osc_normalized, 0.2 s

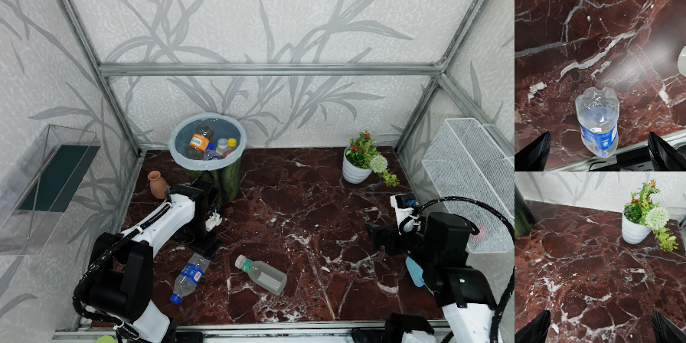R 247 -283 237, 82 18 -54, 21 -98 0, 90. L 240 231 94, -10 5 -99, -50 -87 0, 90. Camera -109 60 886, 64 -1 -77, -1 -100 0

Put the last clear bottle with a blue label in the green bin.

[0.000, 0.000, 0.000, 0.000, 0.000, 0.000, -1.00, -0.032, 0.020, -0.163, 0.002, 0.006, 0.038, -1.00]
